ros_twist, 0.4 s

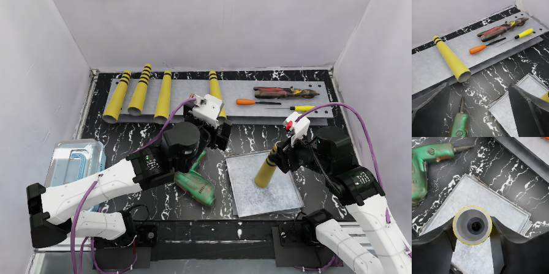R 193 -170 239, 64 60 -48, 68 -73 -1, 35. L 236 9 348, 86 -49 -12, -49 -87 -3, 72. Camera -174 33 940, 51 1 -86, 0 -100 -1

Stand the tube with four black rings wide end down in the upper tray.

right_twist: {linear: {x: 0.000, y: 0.000, z: 0.002}, angular: {x: 0.00, y: 0.00, z: 0.00}}
right_gripper: {position: 0.050}
left_twist: {linear: {x: 0.000, y: 0.000, z: 0.000}, angular: {x: 0.00, y: 0.00, z: 0.00}}
left_gripper: {position: 0.073}
